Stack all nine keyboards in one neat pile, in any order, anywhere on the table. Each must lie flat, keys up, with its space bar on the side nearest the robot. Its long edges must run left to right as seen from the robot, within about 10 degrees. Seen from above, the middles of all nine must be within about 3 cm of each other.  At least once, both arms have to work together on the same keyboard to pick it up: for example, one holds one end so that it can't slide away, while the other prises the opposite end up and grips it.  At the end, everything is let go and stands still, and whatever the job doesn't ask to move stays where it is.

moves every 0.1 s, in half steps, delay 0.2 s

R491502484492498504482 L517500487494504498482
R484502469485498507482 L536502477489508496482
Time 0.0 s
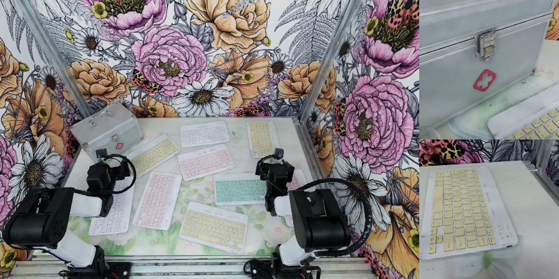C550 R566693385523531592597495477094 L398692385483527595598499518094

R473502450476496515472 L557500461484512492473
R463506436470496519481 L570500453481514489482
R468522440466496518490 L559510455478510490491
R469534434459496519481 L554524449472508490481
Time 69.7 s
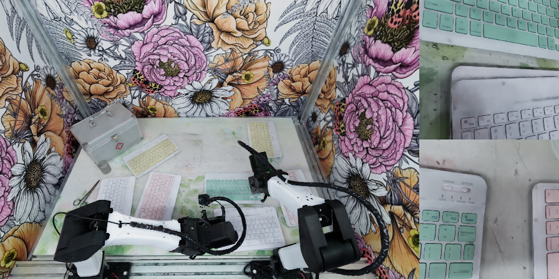C550 R553705364519587546597475508039 L506702325531573560592461501041

R493502508473498533500 L476488572468510501500
R487510502475494529500 L486484546472514501500
R483514494470492532500 L486486540470520500500
R480516491467492533500 L483492541468522501500
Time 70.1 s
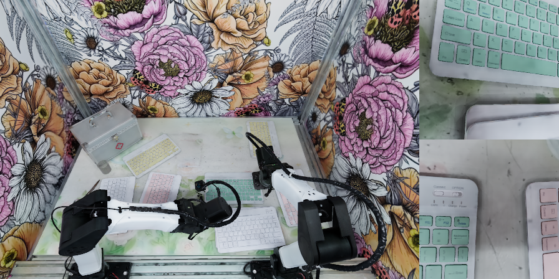C550 R555704367511592538599486504039 L502702340529581551592461510041

R483512494470492530500 L487494529471520503500
R481512493471492532500 L481500542470518502500
R481512489468492535500 L480516539464520506500
R482510491471492532500 L482520526468520506500
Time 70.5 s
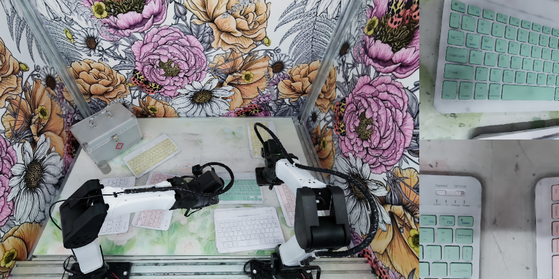C550 R555705367500596527600499504039 L500699350532586540591460511041

R482510491471492534500 L476522536466518505500
R479510488468492537500 L475522535462520505500
R481508489473492533500 L484518526469520504500
R481508489470492536500 L476526532467518503500
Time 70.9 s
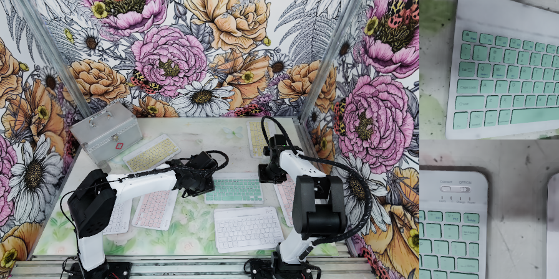C550 R556705368487598515599513503039 L497702359533591525592463513041

R478506486470492536500 L473530522464518504500
R480506491473494535500 L482528519467518503500
R478524486480494527500 L487538502476514502500
R475534480486494521500 L493542478482512502500
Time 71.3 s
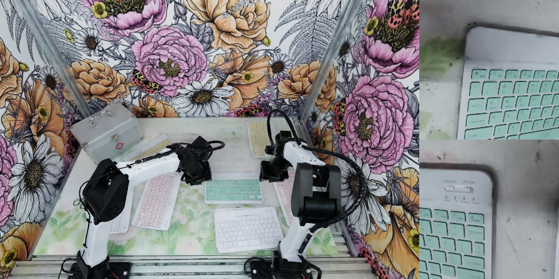C550 R556706370475597505597525500039 L494705370533594512593466514041

R474542482490494516500 L500542470487510502500
R478542484491494514500 L501540473489510500500
R479542488493494513500 L502542475491508501500
R482536491494494511500 L504538478494508500500
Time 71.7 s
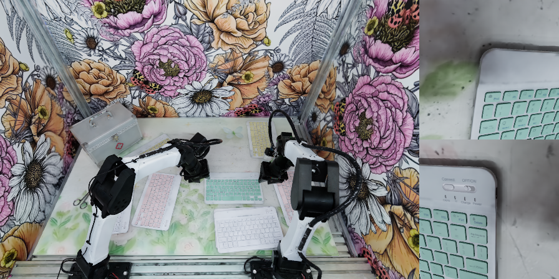C550 R555710368471596500596529499039 L492709370533594506593467514041

R482534491494494511500 L505534480496506501500
R482534491494496511500 L504532482496506501500
R481534489494496511500 L506532483496506501500
R479536486494496511500 L504534482496506501500
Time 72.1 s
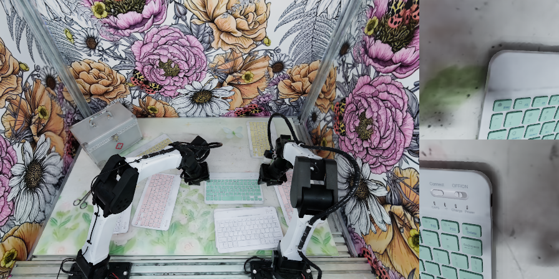C550 R555713368471596501596529499039 L493713370533594506593467514041

R479528488494496511500 L502528482496506501500
R481522489494496511500 L501522479495506502500
R481518489492496510500 L500516481496506501500
R479516486492496512500 L500516481496506501500
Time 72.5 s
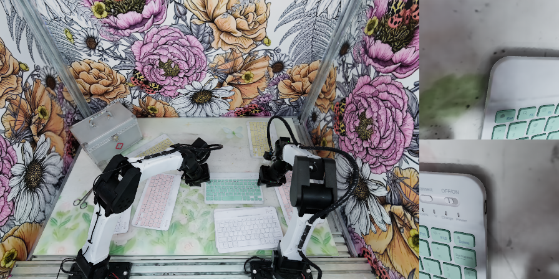C550 R555715368471596501596529500039 L493715370533594506593467514041

R480516484492496512500 L500516481495504502500
R479516486492496512500 L499514480493504502500
R483514488493496508500 L500512483495504502500
R487508489495496507500 L498510487496504501500
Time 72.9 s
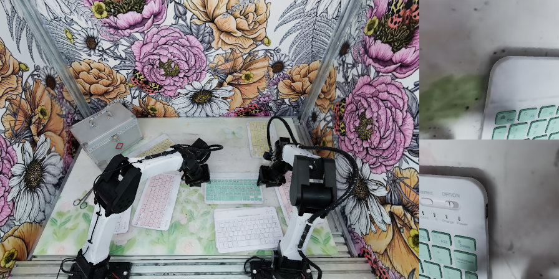C550 R554716368469595500595531499039 L493716369533594505593466513041

R492504493 L497508490
R496504494 L498504495
R498504495 L498504495
R499504496 L498504495
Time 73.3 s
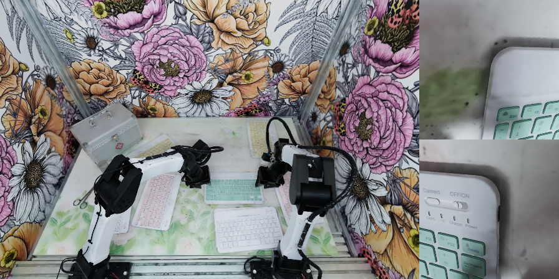C550 R552716368466594499594534501039 L493717368533594504594467512041

R499504496 L498504495
R499504496 L498504495
R501504496 L498504495
R499504496 L498504495
R499504496 L497504497
R501504496 L498504495
R501504496 L498504495
R499504496 L497504497
R497502497 L501504496
R493502495 L503502497
R491502497 L508502496
R488502498 L511502498
R486502497 L516502497
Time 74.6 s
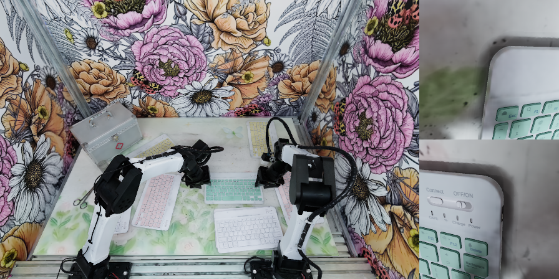C550 R552716368466594499594534501039 L494717368533594504593466512041

R500500500500500500500 L500500500500500500500
L500500500
hold
hold
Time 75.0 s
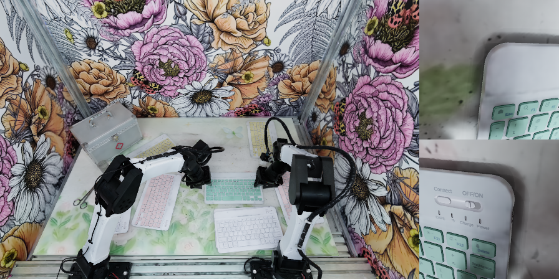C550 R551716367466594499594534502039 L494717368534594503593466511041

L501500503
R502502501 L506498502
L510498501
L514498503
L514498503
L512498502
L509498503
L509498503
L509498505
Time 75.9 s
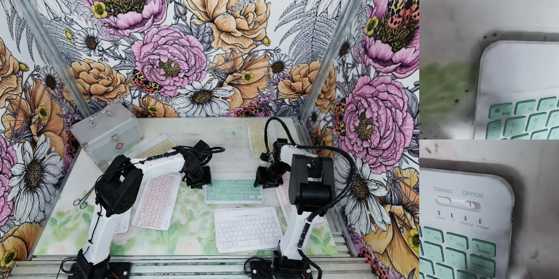C550 R551716367466594499594534502039 L495717368534594503594466511041

L505498504
L501498504
L499498504
L499498504
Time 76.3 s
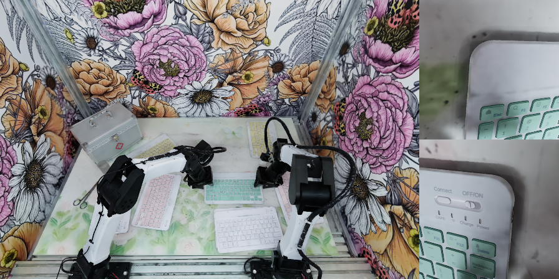C550 R551716367466594499594534502039 L496717368534594503593466511041

L499498504
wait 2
L503498503
L508498503
L512498502
R502502501498502499500 L514498503
L515498501
